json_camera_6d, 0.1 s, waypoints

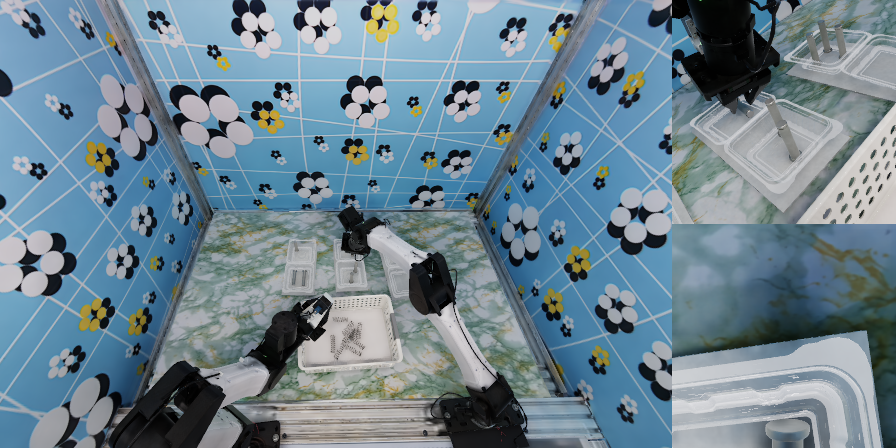R 65 92 1056, -7 29 95, 99 14 4, 25. L -32 223 793, 56 -41 72, 72 67 -18, 31. Camera 878, 1 -66 -75
{"right": {"position": [0.065, 0.092, 1.056], "rotation": [0.119, -0.948, 0.296, 0.990, 0.135, 0.035], "gripper": 0.025}, "left": {"position": [-0.032, 0.223, 0.793], "rotation": [0.407, -0.614, -0.676, 0.719, 0.672, -0.177], "gripper": 0.031}}

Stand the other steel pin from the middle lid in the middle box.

{"right": {"position": [0.064, 0.092, 1.055], "rotation": [0.116, -0.949, 0.293, 0.990, 0.133, 0.038], "gripper": 0.000}, "left": {"position": [-0.032, 0.224, 0.792], "rotation": [0.405, -0.612, -0.679, 0.720, 0.671, -0.176], "gripper": 0.031}}
